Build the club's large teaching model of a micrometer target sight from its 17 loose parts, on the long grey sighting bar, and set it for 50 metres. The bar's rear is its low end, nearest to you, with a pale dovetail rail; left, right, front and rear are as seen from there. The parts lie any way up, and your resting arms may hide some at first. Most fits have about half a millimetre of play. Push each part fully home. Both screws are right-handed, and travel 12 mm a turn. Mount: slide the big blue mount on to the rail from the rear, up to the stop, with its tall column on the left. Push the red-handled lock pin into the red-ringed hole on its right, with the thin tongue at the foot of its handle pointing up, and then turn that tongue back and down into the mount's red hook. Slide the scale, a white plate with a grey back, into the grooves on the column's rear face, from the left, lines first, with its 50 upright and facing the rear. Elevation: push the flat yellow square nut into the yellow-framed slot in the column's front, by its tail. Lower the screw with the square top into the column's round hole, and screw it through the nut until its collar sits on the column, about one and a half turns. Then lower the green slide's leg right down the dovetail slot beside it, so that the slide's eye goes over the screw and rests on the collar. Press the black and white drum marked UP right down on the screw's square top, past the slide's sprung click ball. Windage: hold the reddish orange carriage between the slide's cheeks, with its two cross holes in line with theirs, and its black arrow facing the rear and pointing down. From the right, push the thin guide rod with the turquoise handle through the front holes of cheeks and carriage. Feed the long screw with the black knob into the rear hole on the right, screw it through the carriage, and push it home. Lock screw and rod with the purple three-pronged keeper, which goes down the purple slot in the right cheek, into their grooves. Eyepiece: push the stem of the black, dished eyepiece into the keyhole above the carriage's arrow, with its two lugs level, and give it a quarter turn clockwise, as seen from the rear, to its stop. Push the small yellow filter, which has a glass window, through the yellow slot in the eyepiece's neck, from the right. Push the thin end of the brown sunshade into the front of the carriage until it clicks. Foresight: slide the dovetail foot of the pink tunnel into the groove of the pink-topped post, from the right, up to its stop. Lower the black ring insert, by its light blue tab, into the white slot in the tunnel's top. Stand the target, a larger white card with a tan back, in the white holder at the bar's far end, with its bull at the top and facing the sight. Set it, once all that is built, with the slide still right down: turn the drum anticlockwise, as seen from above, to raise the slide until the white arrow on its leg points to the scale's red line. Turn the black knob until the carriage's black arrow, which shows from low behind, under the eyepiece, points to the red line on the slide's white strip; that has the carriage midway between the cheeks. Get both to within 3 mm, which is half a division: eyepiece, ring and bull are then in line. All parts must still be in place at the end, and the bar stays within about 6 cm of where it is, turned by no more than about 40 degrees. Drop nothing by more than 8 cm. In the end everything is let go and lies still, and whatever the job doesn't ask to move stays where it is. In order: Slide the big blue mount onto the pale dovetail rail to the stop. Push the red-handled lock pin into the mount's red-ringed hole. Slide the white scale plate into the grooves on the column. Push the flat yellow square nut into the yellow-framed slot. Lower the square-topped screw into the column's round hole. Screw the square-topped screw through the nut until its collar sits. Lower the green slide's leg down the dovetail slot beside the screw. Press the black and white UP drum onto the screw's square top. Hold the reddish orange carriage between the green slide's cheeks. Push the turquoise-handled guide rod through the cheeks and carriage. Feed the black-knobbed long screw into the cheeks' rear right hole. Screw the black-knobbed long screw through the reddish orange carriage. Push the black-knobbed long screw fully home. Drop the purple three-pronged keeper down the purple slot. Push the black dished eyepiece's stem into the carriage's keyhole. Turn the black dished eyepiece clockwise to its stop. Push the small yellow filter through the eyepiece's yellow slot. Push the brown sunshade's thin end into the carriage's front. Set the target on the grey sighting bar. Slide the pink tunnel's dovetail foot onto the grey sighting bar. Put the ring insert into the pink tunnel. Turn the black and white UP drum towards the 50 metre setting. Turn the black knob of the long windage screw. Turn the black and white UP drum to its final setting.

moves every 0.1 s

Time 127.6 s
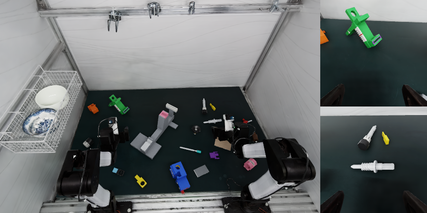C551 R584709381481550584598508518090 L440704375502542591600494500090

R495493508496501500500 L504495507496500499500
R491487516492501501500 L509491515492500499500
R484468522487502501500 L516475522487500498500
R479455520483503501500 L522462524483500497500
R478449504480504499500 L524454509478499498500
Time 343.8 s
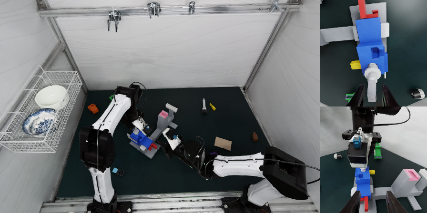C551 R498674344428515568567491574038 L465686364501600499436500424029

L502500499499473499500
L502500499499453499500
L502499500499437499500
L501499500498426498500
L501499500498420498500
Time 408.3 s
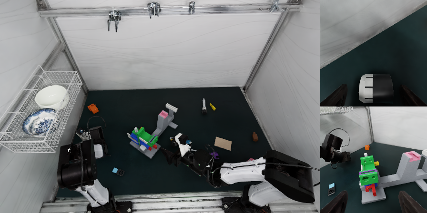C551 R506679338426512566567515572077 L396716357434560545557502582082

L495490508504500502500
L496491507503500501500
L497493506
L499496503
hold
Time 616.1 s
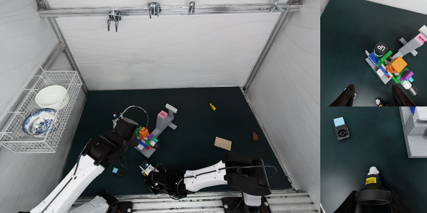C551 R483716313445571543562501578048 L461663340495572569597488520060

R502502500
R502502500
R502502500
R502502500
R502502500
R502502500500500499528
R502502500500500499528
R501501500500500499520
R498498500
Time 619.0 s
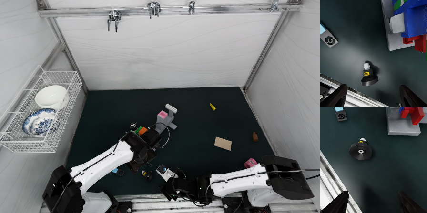C551 R504708306447573543561498579075 L477696322498598517578490562082

R535492503503505501500 L511515481489487498500
R542493505504506501500 L509515481489488499500
R533494505503505501500 L505512484491491500500
R534496507503506502500 L503512483491492500500
R536499510503506502500 L503511484491492500500
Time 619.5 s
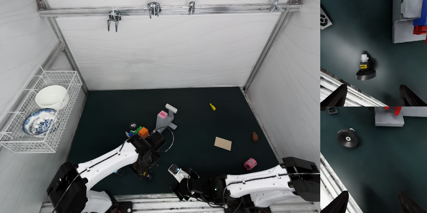C551 R518707306449572546563496577075 L483701318502599511569491572082

R541501511504507501500 L503512483491493501500
R542500516504508502500 L502513484491493502500
R541501520505509503500 L501514484491494502500
R542504522505509503500 L500515485492494502500
R535498528506508505500 L499511487493495502500
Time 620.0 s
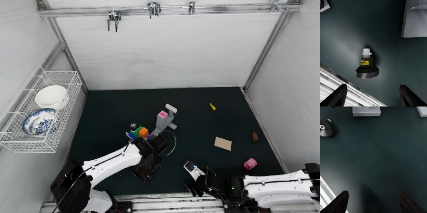C551 R533709311450570551569496572075 L485704315502600506564494576082

R528491535507508507500 L497507490494497502500
R520486536508506508500 L497504492495498502500
R507478533509501509500 L495504492495498503500
R496470531510497509500 L495504492495498503500
R489464532512495510500 L494504492494499504500
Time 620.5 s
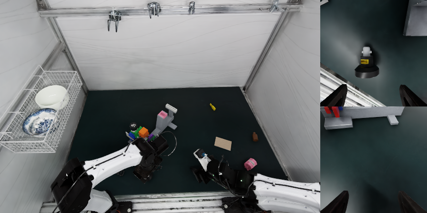C551 R543706325453563562577495563075 L486705315503600505563494578082

R484458532513492509500 L494504492495499503500
R479451532515490509500 L495502494496500503500
R477445533517489510500 L496500496
R475444531518486508500 L497500498
R474444529519484507500
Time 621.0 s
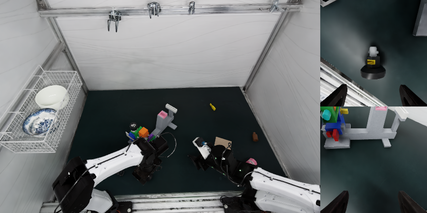C551 R539694338446553566572490568075 L484706312500600501562499578082

R475448523518485506500
R472451517519482504500
R469454513519479503500
R466460505518476501500
R465466497517476501500
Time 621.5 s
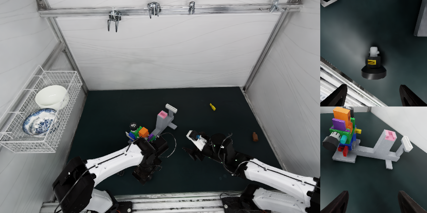C551 R530685344433544559556478580075 L484706312500600500562500578082

R472472493514480502500
R478477490511483502500
R480480488509485503500
R481481487508487503500
R482482488507488503500
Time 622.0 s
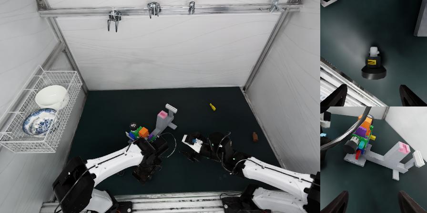C551 R525684340424543549540470587075 L484706312500600500562500578082

R485482490507490503500
R488482494506492504500
R490483493506493504500
R491484492506493504500
R491485491506492504500
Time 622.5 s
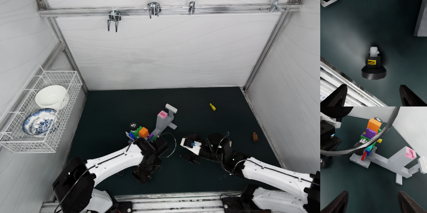C551 R523684337421542545533467589075 L484706312500600500562500578082

R493485491506493504500
R494485493505495504500
R495485495505496505500
R495486496504497505500
R496486496504497505500
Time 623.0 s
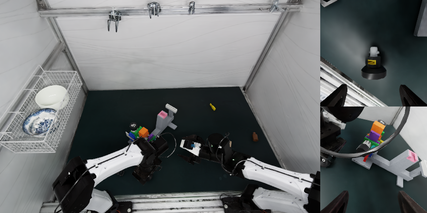C551 R522683336420542543530465589075 L484706312500600500562500578082

R496486497503497505500
R497488497503498504500
R498493498502499503500
R499497499
hold
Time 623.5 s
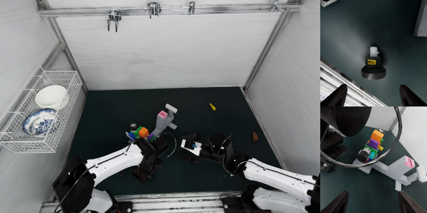C551 R521679335417537542529464588075 L484706312500600500562500578082

hold
hold
L500503500
L500507501
L500510500
L498513499
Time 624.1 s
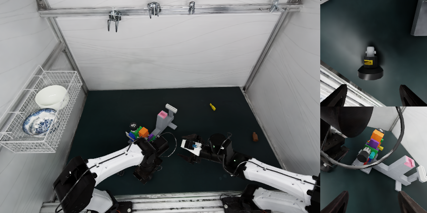C551 R521679335417537542529464589075 L485707313501600501563498578082

L496516497
L496517497500499501500
L496516498
L497515498
L497512499
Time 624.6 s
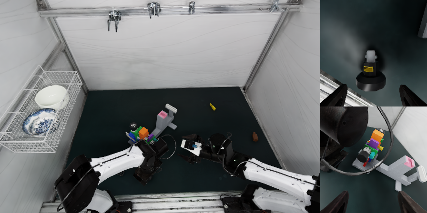C551 R521679335417537542529464589075 L485711313501600502563498578082

L497512498
L496512498
L495512498
L495512498
L495512498
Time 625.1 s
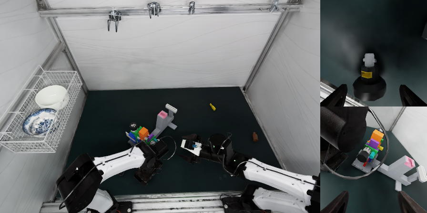C551 R521679335417537542529464589075 L485714313502600502563497578082

L495510497
L495508497
L495506497
L495505497
L495505496
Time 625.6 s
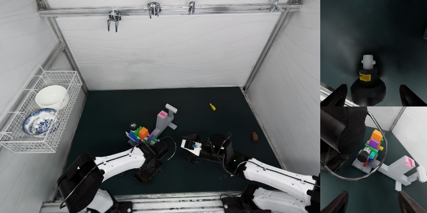C551 R521679335417537542529464589075 L486715313502600502563497578082

L494505496
L495504497
L497503499
L499501499
hold
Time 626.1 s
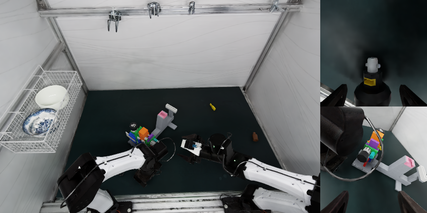C551 R521679335417537542529464589075 L484717313500600501563499578082

hold
hold
L499500500500500500460
L500500500500500500460
L500500500500500500472
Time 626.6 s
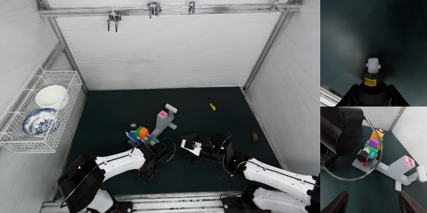C551 R521679335417537543530464588075 L484717312500600501562499578048

L500499500500500500488
L500499500500500500488
L500499500500500500488
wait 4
L500489500
L500478500
L499462502501501499490
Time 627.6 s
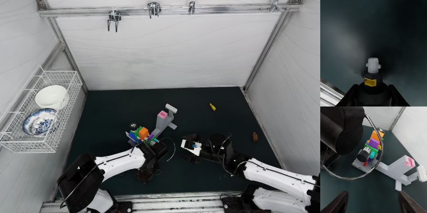C551 R521680335417537543529464589075 L484714312499600500562500578048

L499450506503502498490
L494449508505508499490
L488455509506513501490
L482463510508518504490
L481466511509522505490
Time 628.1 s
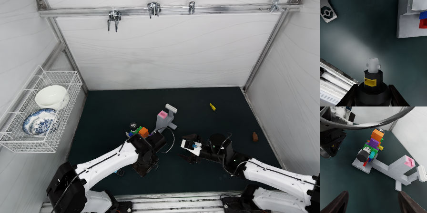C551 R521680335417537543529464589075 L482698316502600508570493571048

L482468513510525505490
L484469515511526505490
L485472516511526506490
L485474516511527507490
L486476516512527507490
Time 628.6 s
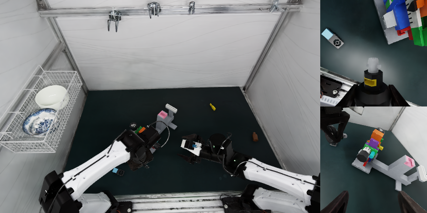C551 R521680335417537543529464589075 L476689320499598519588492548048

L487477516512527507490
L488478517512527508490
L489479518512527509490
L490480518512527509490
L491481518513526509490
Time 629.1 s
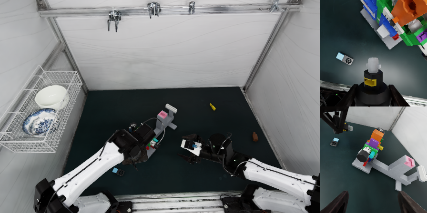C551 R521680335417537543529464589075 L471684323495596527598499521048

L492482519513526510490
L493484519513526510490
L494487520512525511490
L494490520512525511490
L494494519512525512490
